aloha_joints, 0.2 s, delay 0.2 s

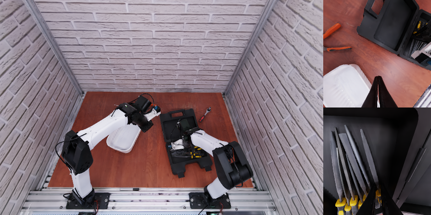R joints 22 92 51 -37 7 -79, 286 -209 24, 22 -3 -98, 96 19 21, 9. L joints -37 109 97 -55 6 14, 350 11 149, 24 -33 -91, -79 -61 1, 0. Camera -104 -48 901, 62 -1 -79, 0 -100 2
[-0.653, 1.903, 1.700, -0.958, 0.103, 0.240, 0.00, 0.390, 1.603, 0.882, -0.647, 0.114, -1.387, 0.10]

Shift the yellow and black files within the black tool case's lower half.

[-0.653, 1.903, 1.700, -0.958, 0.103, 0.240, 0.00, 0.389, 1.594, 0.873, -0.679, 0.107, -1.387, 0.10]
